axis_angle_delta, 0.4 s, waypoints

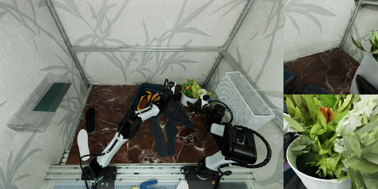R 414 -317 189, 90 42 -11, 42 -91 -2, 94. L 519 -209 179, 79 -59 -16, -56 -80 22, 93. Camera -115 52 889, 64 0 -77, 0 -100 0

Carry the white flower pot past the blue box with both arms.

right position: -2.2 -1.9 -3.0; rotation: -0.13 -0.46 0.88 6.9; gripper: 9.4
left position: -3.3 -6.6 -3.2; rotation: -0.09 0.02 1.00 2.0; gripper: 9.3
